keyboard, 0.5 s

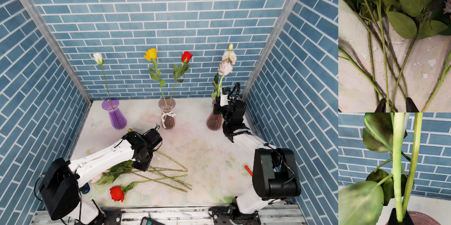R 252 593 577, -14 15 98, 99 -6 15, 5. L -132 743 278, -2 100 8, 32 -7 94, 23. Camera 846, -1 78 63, 100 2 0

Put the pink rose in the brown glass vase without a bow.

R> x5 L> x1
